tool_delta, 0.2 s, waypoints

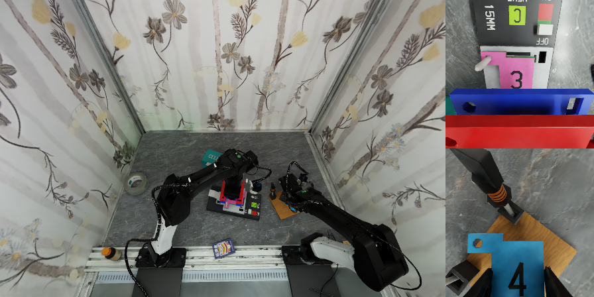R 333 837 369, 25 87 42, 84 2 -55, 54. L 45 764 367, -1 100 -2, -17 -2 -99, 60. Camera 908, 0 78 63, 100 0 0

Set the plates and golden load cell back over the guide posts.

R500500500500500500494 L516491518503501502496
